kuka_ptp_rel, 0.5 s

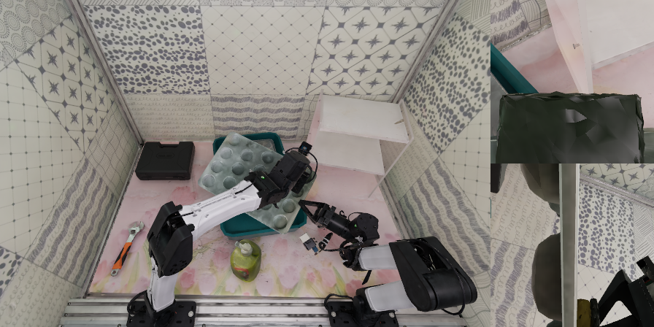R joints 10 83 10 81 -49 -104, 278 -133 198, 54 84 9, -34 11 93, 4. L joints -55 111 100 -23 -23 -4, 376 -111 253, 75 -41 -52, -55 -83 -13, 51. Camera -119 55 884, 64 0 -77, 0 -100 0

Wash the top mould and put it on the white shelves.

R: PTP_REL {A1 0.09, A2 0.17, A3 0.00, A4 0.16, A5 -0.27, A6 0.25}
R: GRIP(0.0)
L: PTP_REL {A1 7.66, A2 -3.88, A3 -4.13, A4 1.83, A5 6.51, A6 4.38}
L: GRIP(46.6)
